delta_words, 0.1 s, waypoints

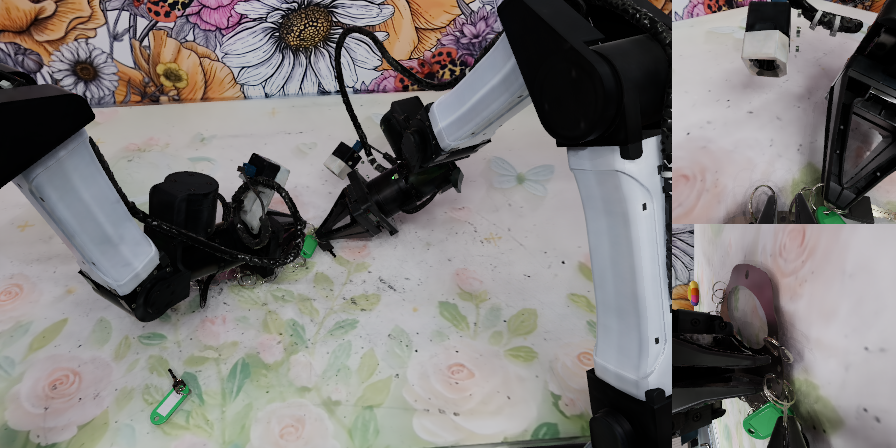R -25 495 480, -84 52 -17, 45 84 32, 2. L -69 488 489, 68 34 65, 70 -5 -71, 11. Camera 512, -1 71 71, 100 2 0

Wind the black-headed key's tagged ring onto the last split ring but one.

R left 1 up 2 away 9 tipaway 3 cw 1 close 2 L right 3 up 2 near 4 tipnear 6 cw 2 tipleft 5 close 1
